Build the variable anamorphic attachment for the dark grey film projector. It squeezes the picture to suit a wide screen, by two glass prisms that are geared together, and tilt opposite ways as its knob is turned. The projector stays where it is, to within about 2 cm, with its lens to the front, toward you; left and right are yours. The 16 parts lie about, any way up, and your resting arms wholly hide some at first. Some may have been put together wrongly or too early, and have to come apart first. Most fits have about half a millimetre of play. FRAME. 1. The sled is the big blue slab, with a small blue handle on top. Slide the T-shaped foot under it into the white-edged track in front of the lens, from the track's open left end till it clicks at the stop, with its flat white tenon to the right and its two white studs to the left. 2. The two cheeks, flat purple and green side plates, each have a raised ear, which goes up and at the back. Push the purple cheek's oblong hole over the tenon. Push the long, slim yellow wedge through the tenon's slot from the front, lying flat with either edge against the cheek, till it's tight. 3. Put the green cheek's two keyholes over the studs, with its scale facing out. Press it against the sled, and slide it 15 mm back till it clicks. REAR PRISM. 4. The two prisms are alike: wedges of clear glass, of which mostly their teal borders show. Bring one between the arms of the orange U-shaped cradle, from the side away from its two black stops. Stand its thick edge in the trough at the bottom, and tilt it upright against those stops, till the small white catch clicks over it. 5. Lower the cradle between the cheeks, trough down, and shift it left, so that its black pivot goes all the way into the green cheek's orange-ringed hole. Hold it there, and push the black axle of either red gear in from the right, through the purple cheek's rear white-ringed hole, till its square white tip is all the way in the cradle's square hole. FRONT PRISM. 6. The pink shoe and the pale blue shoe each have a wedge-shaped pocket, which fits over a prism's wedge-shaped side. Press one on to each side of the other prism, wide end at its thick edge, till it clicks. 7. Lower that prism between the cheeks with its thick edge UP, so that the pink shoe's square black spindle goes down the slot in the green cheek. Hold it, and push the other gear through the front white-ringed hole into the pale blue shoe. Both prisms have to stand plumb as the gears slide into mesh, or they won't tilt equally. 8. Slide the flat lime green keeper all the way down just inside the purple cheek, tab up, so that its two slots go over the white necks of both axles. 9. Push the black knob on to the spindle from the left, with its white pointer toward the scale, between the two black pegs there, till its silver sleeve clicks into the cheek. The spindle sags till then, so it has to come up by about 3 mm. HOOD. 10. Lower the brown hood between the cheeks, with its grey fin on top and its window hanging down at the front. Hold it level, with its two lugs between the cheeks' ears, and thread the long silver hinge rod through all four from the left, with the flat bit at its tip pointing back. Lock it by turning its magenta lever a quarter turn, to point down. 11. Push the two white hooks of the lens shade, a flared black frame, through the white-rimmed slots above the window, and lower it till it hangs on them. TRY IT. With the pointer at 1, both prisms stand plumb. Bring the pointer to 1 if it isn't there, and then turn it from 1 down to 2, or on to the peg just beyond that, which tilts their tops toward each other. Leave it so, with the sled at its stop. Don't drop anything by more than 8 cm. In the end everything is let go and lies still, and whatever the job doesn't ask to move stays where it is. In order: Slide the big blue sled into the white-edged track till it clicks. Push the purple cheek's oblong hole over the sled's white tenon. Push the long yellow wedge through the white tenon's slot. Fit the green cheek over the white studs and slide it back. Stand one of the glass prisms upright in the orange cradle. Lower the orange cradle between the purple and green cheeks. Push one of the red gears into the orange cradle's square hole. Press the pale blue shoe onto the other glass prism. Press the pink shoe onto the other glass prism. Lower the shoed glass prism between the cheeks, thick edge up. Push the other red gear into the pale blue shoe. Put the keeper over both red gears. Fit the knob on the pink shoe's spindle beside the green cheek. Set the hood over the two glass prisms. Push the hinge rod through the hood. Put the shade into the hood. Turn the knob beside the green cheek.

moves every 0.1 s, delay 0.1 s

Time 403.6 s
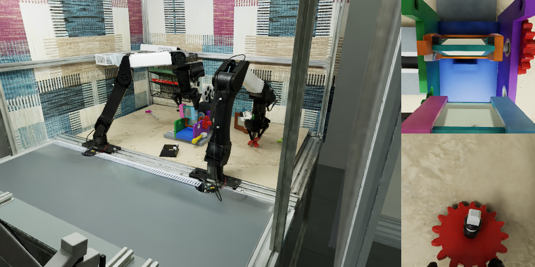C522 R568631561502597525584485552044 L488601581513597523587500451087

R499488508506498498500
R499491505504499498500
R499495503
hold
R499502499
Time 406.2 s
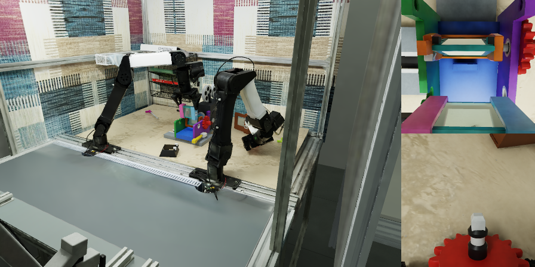C522 R566639563490561579591475532091 L488601581513597523587500451087

R504493514511499499500
R503496513507499499500
R501501511504499501500
R499502508502499502500
R500502505
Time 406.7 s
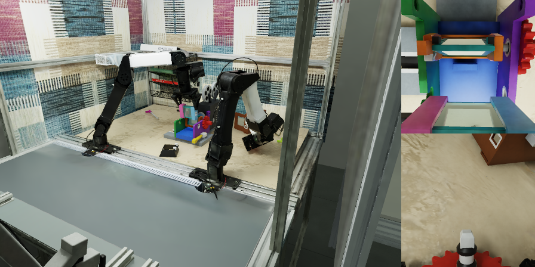C522 R567637567490553584591470530091 L488601581513597523587500451087

R502500503
R502501503
R501501503
R502501503
R501500502502500501462
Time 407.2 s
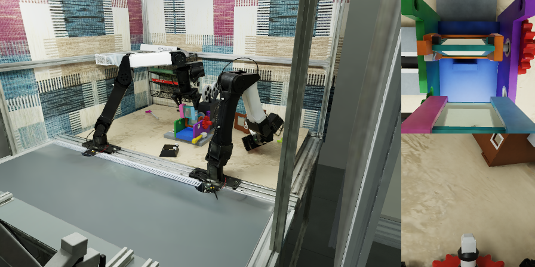C522 R567638567489552585591471530091 L488601581513597523587500451087

R501499502502500500462
R502498502501500500480
R501499501501500500486
R501499500500500500486
R501499500500500499486
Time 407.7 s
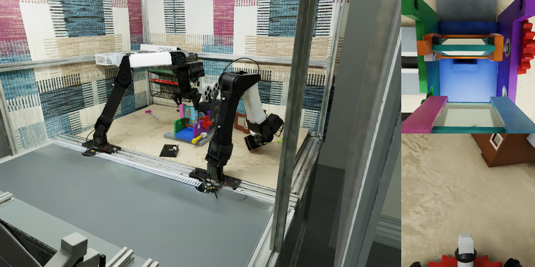C522 R567638568489551585591471529068 L488601581513597523587500451087

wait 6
R501482501499500499490
R501466502497500499490
R500465502490502499490
R498474501483503498490
R493496495475504500490
R490512488470505502490
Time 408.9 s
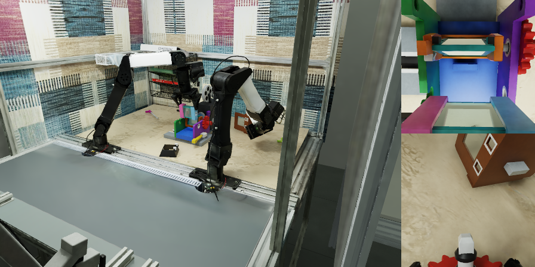C522 R568625572491555583590469531068 L488601581513597523587500451087

R489516481468505501490
R490511478468505498490
R490506474469503495490
R490503471469502494490
R490503468470501493490
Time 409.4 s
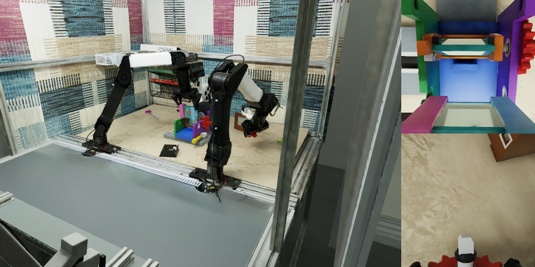C522 R564628569493580560590480538068 L488601581513597523587500451087

R490503466470500492490
R491505464470499491490
R492504463470498490490
R495504462471497489490
R496504462471496489490
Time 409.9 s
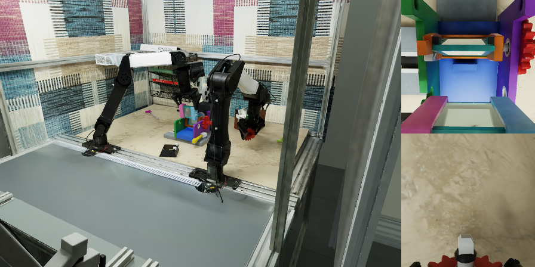C522 R560629561500595532587485546068 L488601581513597523587500451087

R498506461471495489490
R499506462471494488490
R500507463471493488490
R501508463471492488490
R503505464471492487490
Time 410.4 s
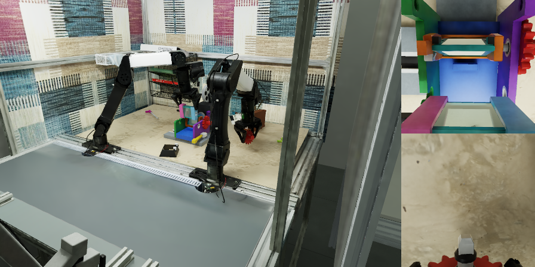C522 R558631553511599506581487557068 L488601581513597523587500451087

R505503465472491487490
R506500466472490486490
R507498467472489486490
R508499469472489486490
R508500472474489487490
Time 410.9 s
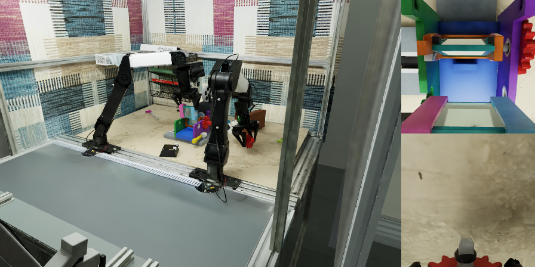C522 R558633545526595483573492568068 L488601581513597523587500451087

R508499475478491489490
R507500479484494492490
R506502481487496494490
R504506482489497496490
R502509482489498497490
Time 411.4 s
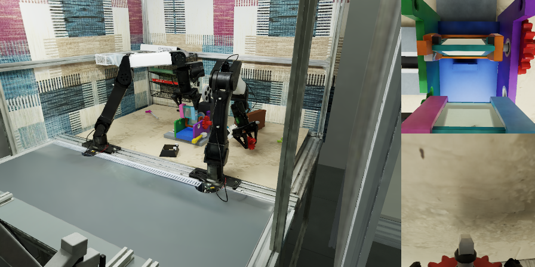C522 R560634543536589474567495574068 L488601581513597523587500451087

R501508483490498498490
R501505485491498498490
R502503486492498498490
R501502485492498498490
R501502485491498498490
